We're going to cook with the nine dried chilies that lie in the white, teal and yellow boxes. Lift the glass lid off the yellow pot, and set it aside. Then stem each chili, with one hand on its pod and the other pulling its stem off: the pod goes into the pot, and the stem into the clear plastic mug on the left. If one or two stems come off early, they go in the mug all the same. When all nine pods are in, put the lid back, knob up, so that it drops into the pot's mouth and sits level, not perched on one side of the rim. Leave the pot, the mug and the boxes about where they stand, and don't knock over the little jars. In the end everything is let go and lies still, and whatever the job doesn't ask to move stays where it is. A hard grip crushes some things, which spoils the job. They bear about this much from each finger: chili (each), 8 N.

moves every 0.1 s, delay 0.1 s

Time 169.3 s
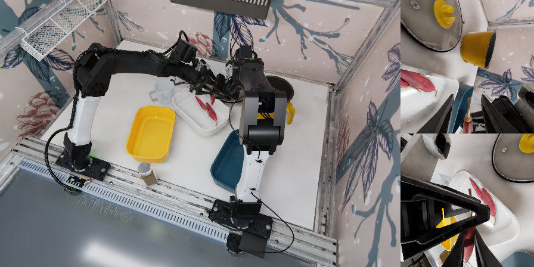C555 R509674416447579531582557493018 L512673423583555491555417505046

L502501504
L502502503
L501503502501499500460
L501502502500499500460
L501501501500499500480
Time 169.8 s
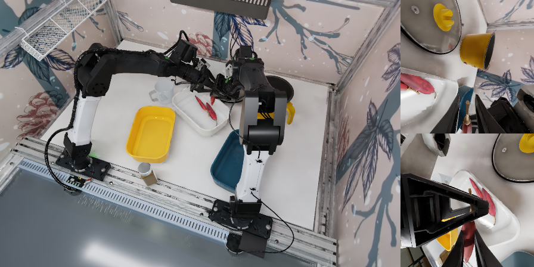C555 R509674416447579531582557493018 L513673424583555493555417504015

hold
hold
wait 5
R499500499 L500500505
R499500497 L500499510
R501499496500500500500 L496498516
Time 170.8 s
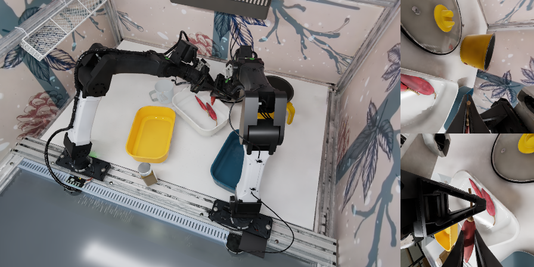C555 R509674416448579532582557493018 L513673425583555493555417505003

R502499495500500499500 L491496519500500501500
R515497498500500497500 L474497522499495509500
R530496501500500493500 L459500526499490517500
R553494509500501488500 L439507528497482529500
R574491520502503484500 L424509524495477538500
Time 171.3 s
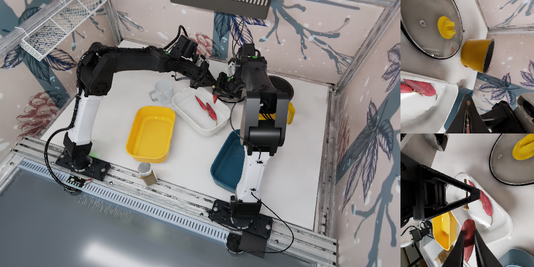C555 R513671417450579534583555494018 L510672431580559496559420508003

R581496524501502481500 L419504513495475544500
R580505521498501481500 L415499507495474546500
R575514516495500481500 L410500505494472549500
R573517514495500481500 L405505502492471551500
R566526511496500481500 L402512502491471550500
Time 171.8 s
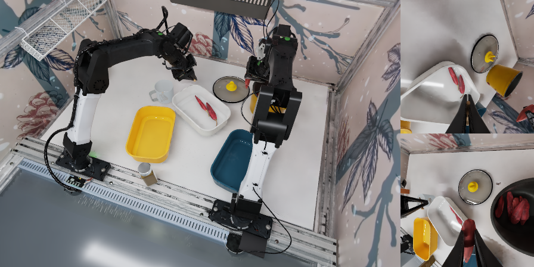C555 R545661429470584545593537493018 L490673440544589514583454531003

R560533510496500481500 L400525501488471550500
R547545507496499485500 L405536497487477543500
R538551510497499487500 L416535495489482535500
R525558510498499491500 L436535492492489524500
R516564508498500494500 L454537491494494516500
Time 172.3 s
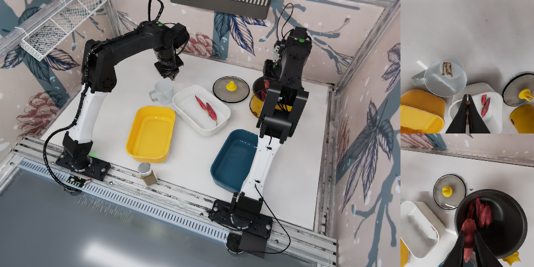C555 R564669432486588545598519493018 L466681446499599514582493557003

R511560509498500496500 L470538491495497510500
R510550511499500497500 L482534494498499505500
R510534512 L488525498500499503500
R508525508 L490521499500499503500
R506522503 L490510499499499503500
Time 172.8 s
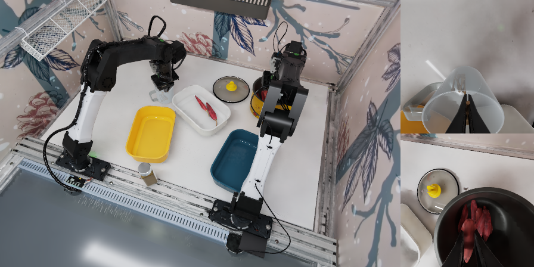C555 R566682434489588546598516493018 L460697444491599511581501559003

R505523500497501499500 L488506497498499504500
R504523499496501500500 L485505493497499506500
R504523498495501500500 L483505491496499507500
R504520498496501500500 L482506490495499507500
R503514498497501500500 L482505490495499507500
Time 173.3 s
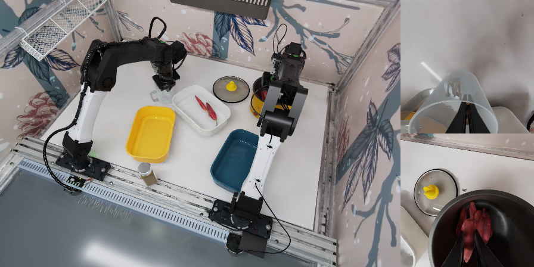C555 R566685435489589545599515493018 L461698446493599514581497559003

R502505499 L483504490495499506500
L486502493496499505500
L491501495497499504500
L495499497
L499499499
